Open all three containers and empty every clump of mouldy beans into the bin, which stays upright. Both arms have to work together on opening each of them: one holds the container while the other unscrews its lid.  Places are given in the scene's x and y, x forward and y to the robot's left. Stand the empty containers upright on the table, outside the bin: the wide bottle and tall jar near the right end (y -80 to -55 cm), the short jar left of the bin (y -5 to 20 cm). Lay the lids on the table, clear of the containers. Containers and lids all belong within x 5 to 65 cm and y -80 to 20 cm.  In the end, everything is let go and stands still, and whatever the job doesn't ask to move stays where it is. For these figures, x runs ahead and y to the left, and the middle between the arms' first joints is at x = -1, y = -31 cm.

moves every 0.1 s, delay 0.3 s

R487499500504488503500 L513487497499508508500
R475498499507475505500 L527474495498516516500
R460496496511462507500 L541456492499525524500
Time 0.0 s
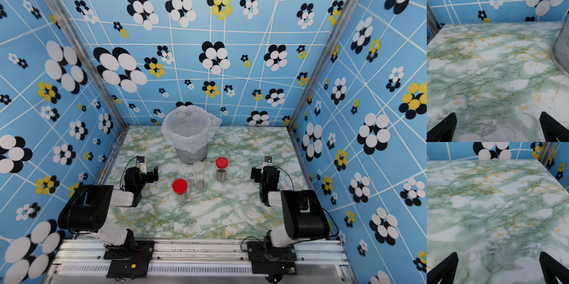C551 R571706370516549585599495484093 L413706373499545589600502500093

R450492496515454509500 L550446491500530530500
R440486493518448510500 L554448483497533534500
R435482490521444510500 L555455475494535538500
R434479485522443510500 L556459468492537540500
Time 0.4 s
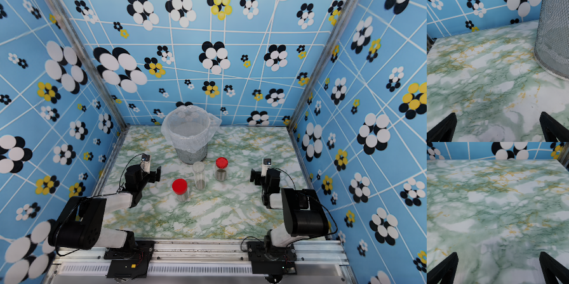C551 R566708369496547588600502503093 L422696372507544589597516484093

R434479481523442511500 L555461464492538541500
R438480481523444511500 L556464460493539541500
R443483480522446510500 L556465458494539541500
R448490481518454508500 L557468459495540541500
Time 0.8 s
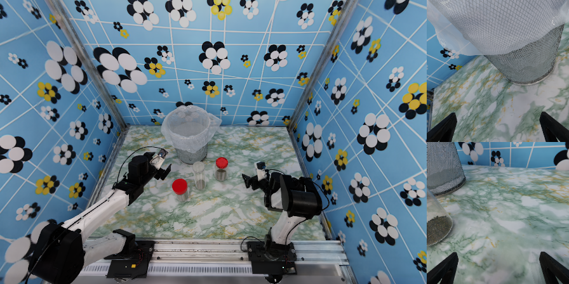C551 R550709367449533579586511550093 L443676367526547584575546452093

R451495483514461506500 L557471462496540541500
R465498484509473504500 L557477464497540541500
R481498487506484502500 L556479464499540540500
R493497491503492501500 L554481465501540538500
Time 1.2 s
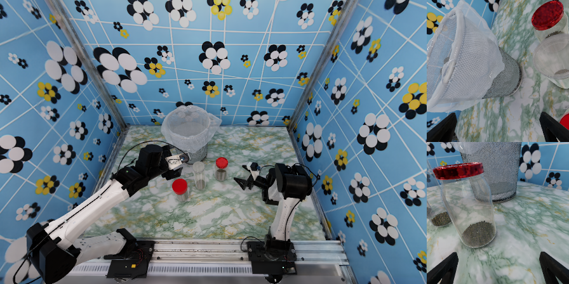C551 R534707365415515551553507585093 L466659357540559570528565429093

R497499494502495501500 L551483466503540536500
R498500496501497501500 L544488467505538534500
R498500497 L538491468506537531500
R499501497 L527497472506532527500
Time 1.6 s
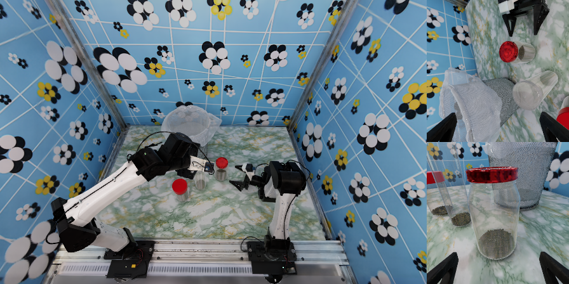C551 R528707363408510538538503592093 L490647347545572553473567431093

R499502497 L520499476506527523500
R499503497 L506504484504518517500
R499503497 L498506489502510512500
R499503497 L492507494500505508500
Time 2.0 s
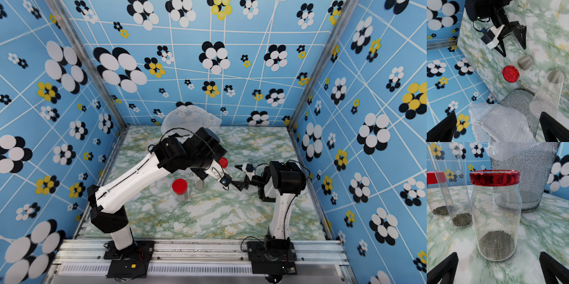C551 R528706363408509537538501593093 L507641339544579543436561453093

R499503497 L495504496500503505500
R499503497498498500500 L497502497500502503500
R498503497 L498501497
R499503498 L498501498
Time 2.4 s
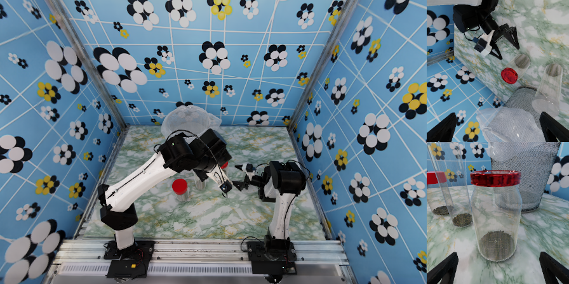C551 R528706363408509537537501593093 L508642337540582541425555462093

R499503498 L498501498
R499502498 L499501498
R499502499 L499501498
R499502499 L499501498
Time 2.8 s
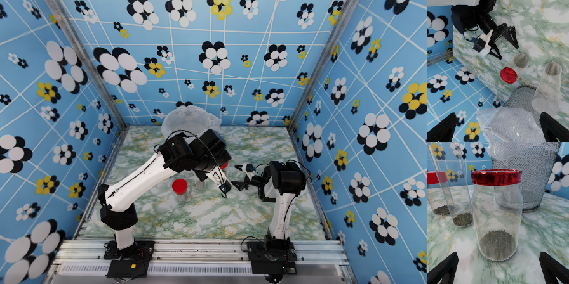C551 R528706362407509537537501593093 L508642337539582541425554463093

R499502498 L499501498
R499502499 L499501498
R499502499 L499501498
R499502499
R499502499
R499502499
R499501499
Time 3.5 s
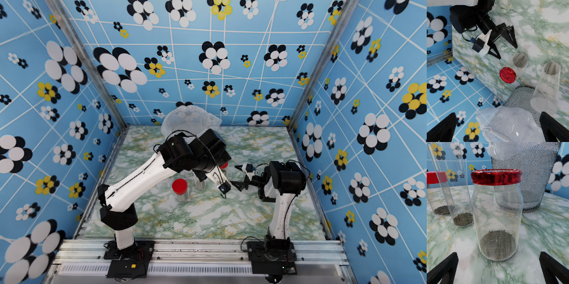C551 R528706362407509537537502593093 L507643336539583541424554463093

hold
hold
hold
hold
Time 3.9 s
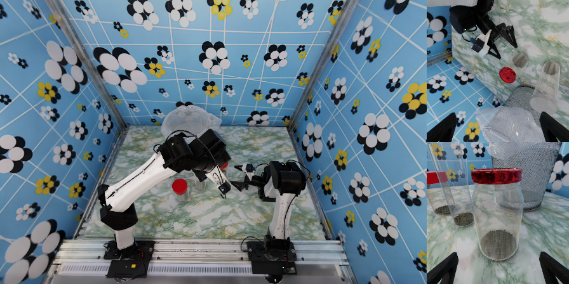C551 R528707362407509536536502593093 L507643336539583541424554463093

hold
R487502505501496502500
R473504510501491503500
R462506512501488503500
R460505510500488503500
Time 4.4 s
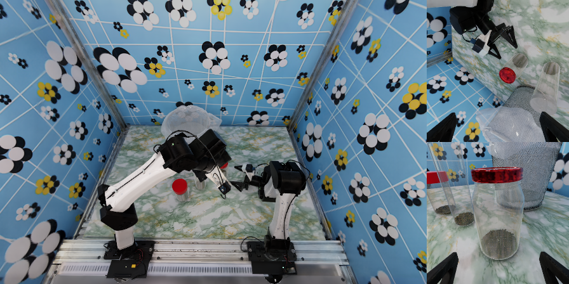C551 R527707362407509535536503593093 L508643336539583541424554464093

R468502506500491503500
R475502505499493502500
R484502502498496502500
R489501502499497501500
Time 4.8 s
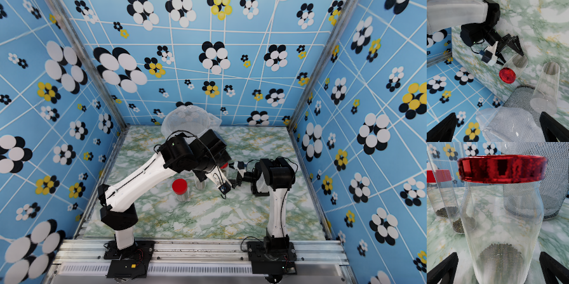C551 R516709366403506523523501597093 L508643336539583541424553464093

R494502500498499501463 L502505500499500501500
R497502500498500501463 L505510501499499503500
R498502499498500500481 L508518502498499505500
R499502500498500500482 L509523502498499507500
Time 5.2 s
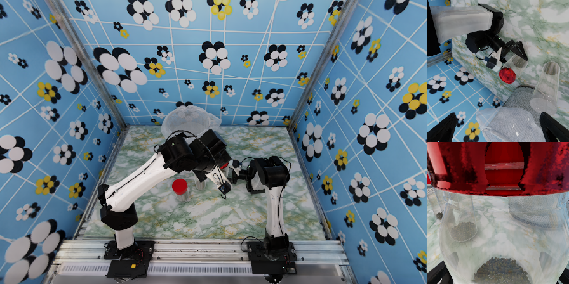C551 R510709367402505518518501598084 L508643336539583541424553464093

R499496500498500500482 L509527503498498507500
R499490500 L509527503499498507500
R506478491505503497490 L509527504499497507500
R514465482513506494490 L509529505499497507500
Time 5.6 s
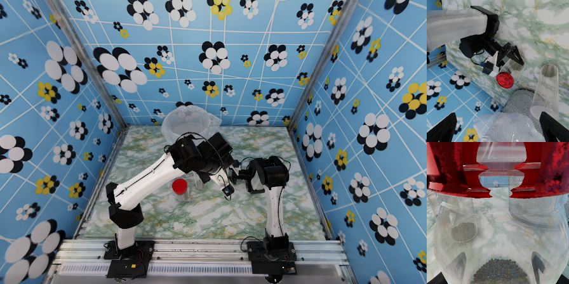C551 R510709367402505517517501598074 L511649336534586539420548463093

R523460472523510489490 L509529506498497506500
R529464472530512486490 L508526507499497504500
R531479474530513484490 L506519507500497501500
R529491475527513483490 L505516507
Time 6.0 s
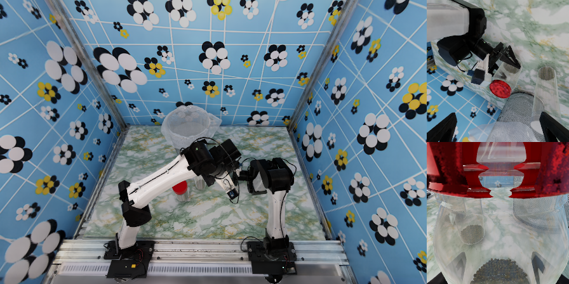C551 R511703362402507518518497598074 L514659337526589537416540463093

R520501485518509487490 L504511506
R512505494510506491490 L503504505
R506507502504504495490 L502499504500498498500
R505506503501504497490 L500500503
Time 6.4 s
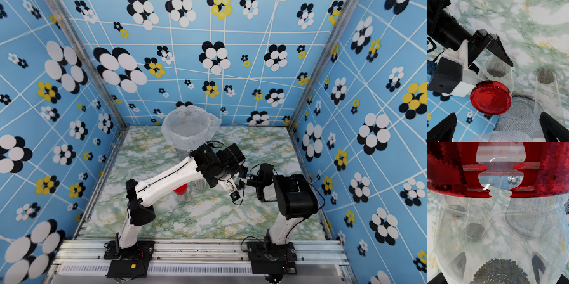C551 R520692352406512531525465590074 L515666338522590537415536462093

R504503502501504498490 L500500503
R504502502500503499490 L500500503
R504501502500503499490 L500500503
R504501502 L499500503
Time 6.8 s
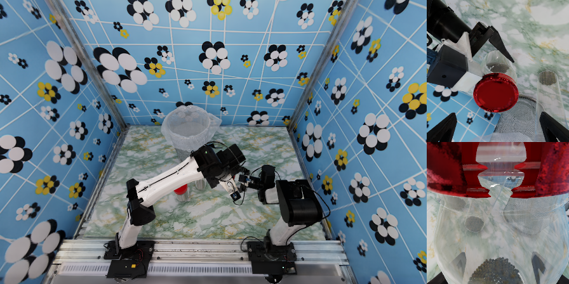C551 R521693351407515533525458588074 L516666339522590537415537462093

R503501502 L499500503
R504500502 L499500503
R504500502 L499500503
R504500502 L499500503
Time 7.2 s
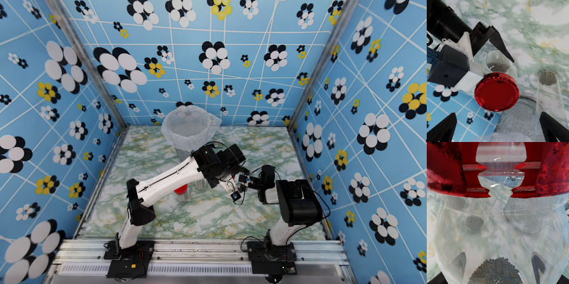C551 R521694351407516534525458588074 L516666339522590537415537462093

R504500502 L499500503
R503500502 L499500503
R503500502
R504500502
R504500502
R503500502
R503500502
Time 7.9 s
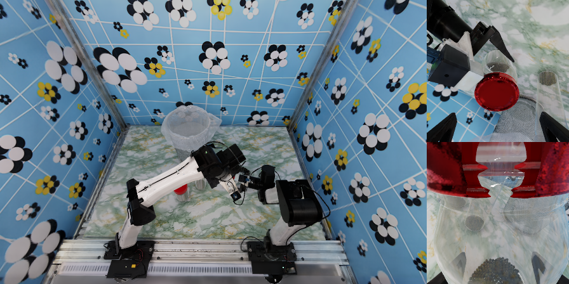C551 R521694351407516534525458588074 L516666339523590537416537461093

R503500502
R503500502
R504500502
R503500501
R503499501
R502498501
R502498501
